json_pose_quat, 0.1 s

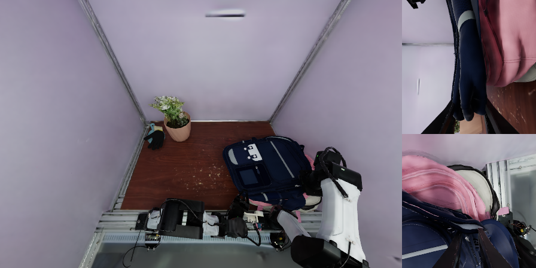R 124 -435 187, 7 -35 -93, -98 13 -12, 24. L 112 -154 122, 85 -53 -7, -6 5 -100, 37. Camera -51 61 790, 64 1 -77, 0 -100 -1
{"right": {"position": [0.124, -0.435, 0.187], "rotation": [0.091, 0.640, -0.747, 0.157], "gripper": 0.024}, "left": {"position": [0.112, -0.154, 0.122], "rotation": [0.334, -0.352, 0.643, -0.592], "gripper": 0.037}}

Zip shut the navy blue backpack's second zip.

{"right": {"position": [0.135, -0.428, 0.186], "rotation": [-0.059, 0.684, -0.727, 0.007]}, "left": {"position": [0.113, -0.151, 0.117], "rotation": [0.343, -0.349, 0.651, -0.580], "gripper": 0.000}}
